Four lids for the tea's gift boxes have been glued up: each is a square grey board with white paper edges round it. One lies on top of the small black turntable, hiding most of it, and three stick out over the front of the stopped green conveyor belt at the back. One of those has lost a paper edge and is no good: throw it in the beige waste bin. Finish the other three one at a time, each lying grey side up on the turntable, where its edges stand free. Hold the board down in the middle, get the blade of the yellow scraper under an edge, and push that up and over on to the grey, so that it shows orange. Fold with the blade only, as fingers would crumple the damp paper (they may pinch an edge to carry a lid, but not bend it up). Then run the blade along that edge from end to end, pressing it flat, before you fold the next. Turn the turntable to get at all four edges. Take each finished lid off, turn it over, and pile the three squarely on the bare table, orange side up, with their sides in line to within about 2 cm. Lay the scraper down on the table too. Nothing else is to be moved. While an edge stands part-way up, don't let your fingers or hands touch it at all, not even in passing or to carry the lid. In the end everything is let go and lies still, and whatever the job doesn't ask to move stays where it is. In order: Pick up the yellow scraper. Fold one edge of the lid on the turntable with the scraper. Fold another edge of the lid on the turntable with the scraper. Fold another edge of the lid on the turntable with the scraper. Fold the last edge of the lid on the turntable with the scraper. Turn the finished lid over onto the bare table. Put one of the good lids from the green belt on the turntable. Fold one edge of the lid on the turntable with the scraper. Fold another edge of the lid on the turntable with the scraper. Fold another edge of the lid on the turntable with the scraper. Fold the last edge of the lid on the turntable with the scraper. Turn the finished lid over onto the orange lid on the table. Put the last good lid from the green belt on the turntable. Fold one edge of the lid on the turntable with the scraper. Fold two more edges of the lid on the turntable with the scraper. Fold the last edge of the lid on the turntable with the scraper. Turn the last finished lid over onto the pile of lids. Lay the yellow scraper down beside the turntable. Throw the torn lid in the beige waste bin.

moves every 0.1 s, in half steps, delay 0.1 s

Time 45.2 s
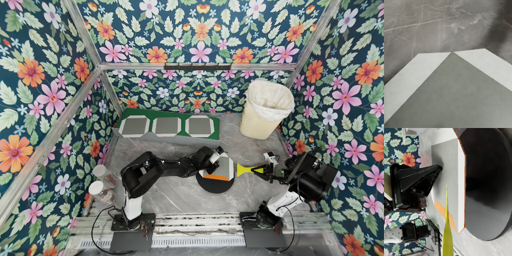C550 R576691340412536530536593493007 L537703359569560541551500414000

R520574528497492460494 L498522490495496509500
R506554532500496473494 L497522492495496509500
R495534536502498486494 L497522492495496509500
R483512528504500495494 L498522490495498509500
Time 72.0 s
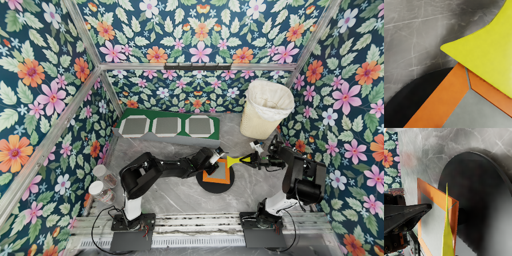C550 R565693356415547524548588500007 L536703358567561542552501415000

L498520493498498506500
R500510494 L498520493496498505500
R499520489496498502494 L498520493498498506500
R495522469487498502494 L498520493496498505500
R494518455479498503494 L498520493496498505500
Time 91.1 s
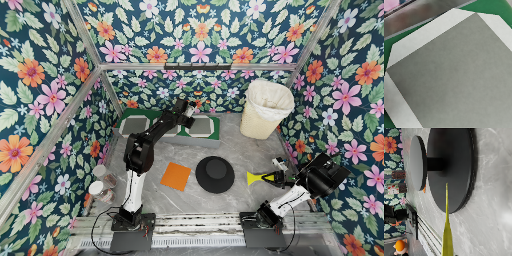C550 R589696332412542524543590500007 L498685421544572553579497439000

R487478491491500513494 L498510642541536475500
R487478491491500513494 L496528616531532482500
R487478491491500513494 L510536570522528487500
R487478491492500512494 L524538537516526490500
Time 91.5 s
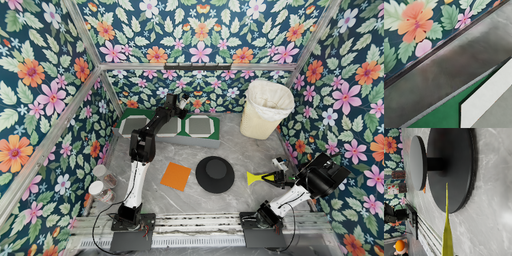C550 R589696332412542524543590500007 L491689444553560560575499434000

R487478491492500512494 L536530508514522491500
R487478491492500512494 L541518502516520490500
R487478491491500513494 L540510500516520490500
R487478491491500513494 L537502500515518492500
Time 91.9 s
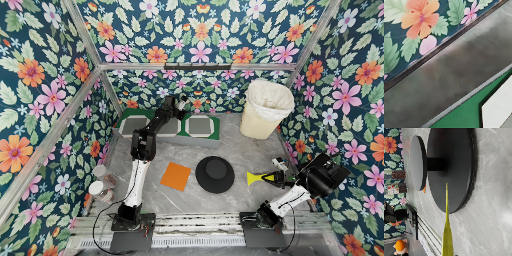C550 R589696332412542524543590500007 L490696446555560558574498433000

R487478491492500512494 L537486503516518490500
R487478491491500513494 L537486503516518490500
R488478492491500513494 L536488502516518490500
R487478491489500512494 L537488500515518492500
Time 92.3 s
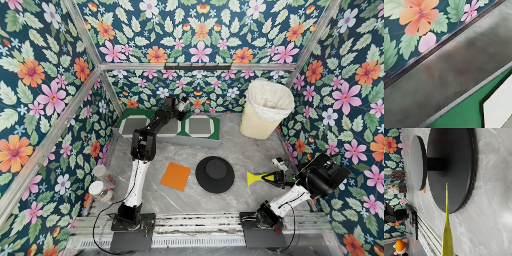C550 R589696332412542524543590500007 L490695446556559559573499432000

R487478491489500512494 L534490501512516492500
R488478492489500512494 L527490502511512494500
R489478491489500512494 L516496503508508497500
R489478491489502512494 L506502505504504498500
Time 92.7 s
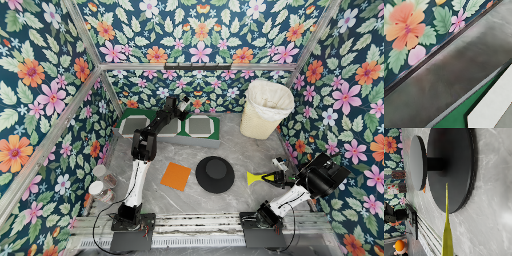C550 R589696332412542524543590500007 L495693446561554558568500427000

R489478491489502512494 L497510503
R487478491489500512494 L496514502
R487478491491500513494 L496514502
R487478491491500513494 L494510500
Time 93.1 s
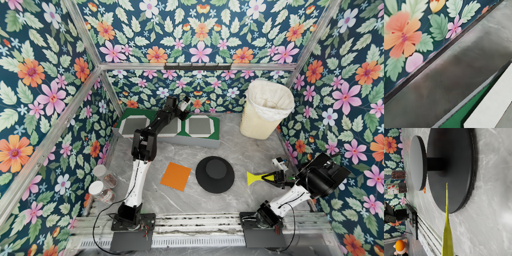C550 R589696332412542524543590500007 L495693446562553558567501426000

R488478492492500512494 L496506502
R487478491492500512494 L496502502
R487478491492500512494
R488478492492500512494 L497506500
R487478491492500512494 L498512499
R487478491491500513494 L498522499
R487478491491500513494 L498530499
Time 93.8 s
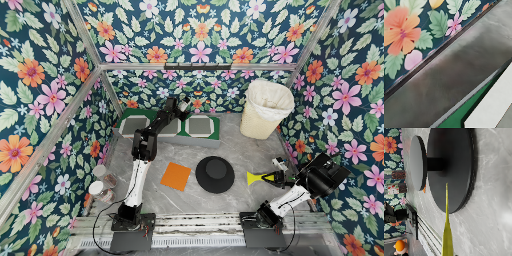C550 R589696332412542524543590500007 L495695446562553557567500426000

R487478491492500512494 L498532499
R487478491491500513494 L500530500
R488478492491500513494 L501528498
R488478492492500512494 L501526498
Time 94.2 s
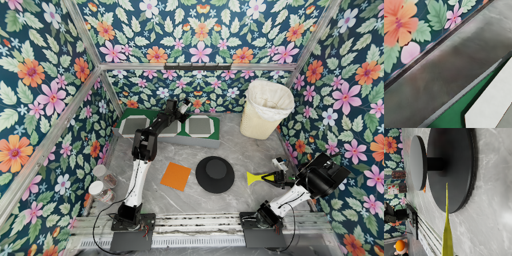C550 R589696332412542524543590500007 L495698446562553557567500426000

R488478492492500512494 L502528491
R488478492492500512494 L505530483496496502500
R488478492492500512494 L507532474493496502500
R488478492492500512494 L511532467489496504500
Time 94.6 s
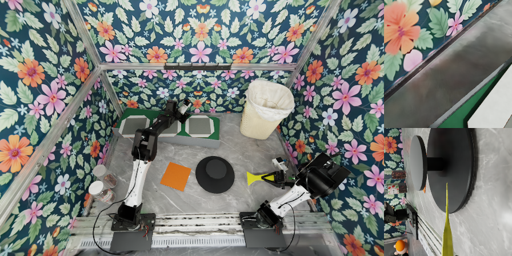C550 R589696332412542524543590500007 L495698446564549560567504426000

R488478492492500512494 L514532459485496505500
R488478492492500512494 L517532454482498505500
R488478492491500513494 L521532449480500504500
R488478492489500512494 L523532446479500503500
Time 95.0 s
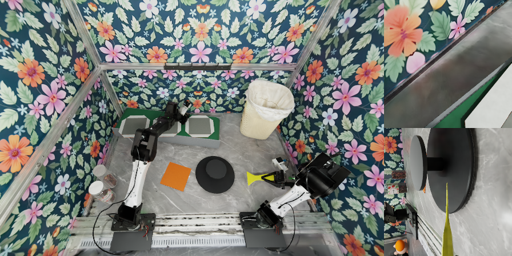C550 R589696332412542524543590500007 L496698445562546563569506427000

R488478492489500512494 L525532445479500503500
R489478491489500512494 L527532442478502504500
R489478491489502512494 L527532442478502504500
R489478491489502512494 L527532442478502504500
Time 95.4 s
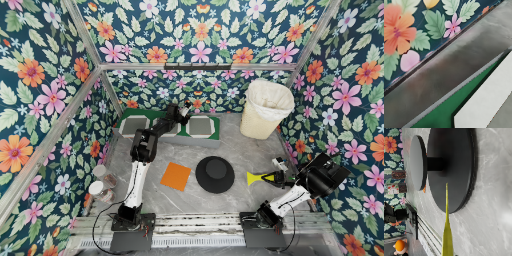C550 R589696332412542524543590500007 L498698442562547563569506428000

R488478492489500512494 L526532443480502504500
R488478492489500512494 L525532445480502504500
R488478492489500512494 L521530452480502504500
R489478491492500512494 L517530456480502504500
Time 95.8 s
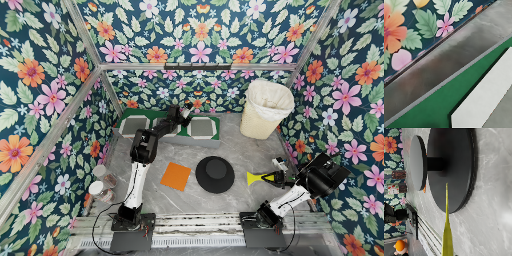C550 R589696332412542524543590500007 L500698439562547563569506428000

R489478491492500512494 L515526462480502504500
R488478492492500512494 L512524465480502504500
R488478492492500512494 L508520470480502504500
R488478492492500512494 L505516476480502504500
R488478492492500512494 L502508480480502504500
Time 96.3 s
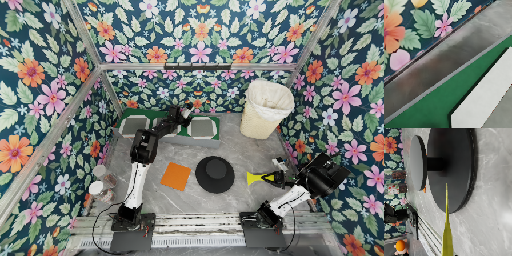C550 R589696332412542524543590500007 L500698439562547563569506428000

R488478492492500512494 L500502484480502504500
R487478491492500512494 L499482489485502502500
R487478491492500512494 L498462493487502502500
R487478491492500512494 L498438496492502501500
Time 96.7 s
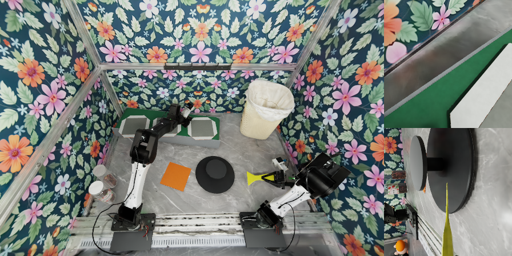C550 R589696332412542524543590500007 L500698438561553559569502427000

R487478491492500512494 L498420499
R487478491492500512494 L498422496
R487478491492500512494 L498428493
R487478491491500513494 L514444472506502511500
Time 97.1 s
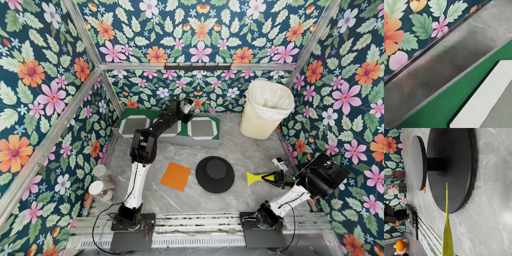C550 R589696332412542524543590500007 L500690439561554558568501427000

R487478491491500513494 L531456455514504523500
R487478491491500513494 L546458426527504542514
R487478491491500513494 L569450403539506556507
R487478491491500513494 L568440386551508566521
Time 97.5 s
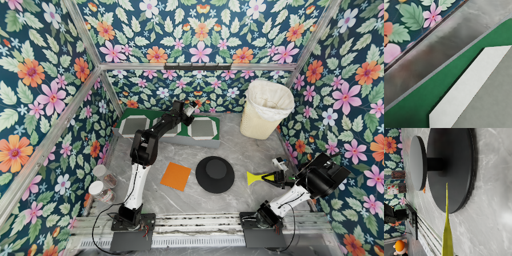C550 R589696332412542524543590500007 L507693428554562557564514424009

R487478491491500513494 L552432389560506571515
R487478491491500513494 L521434394564504572530
R487478491491500513494 L499436398566500574520
R487478491489500512494 L479440397566498574513
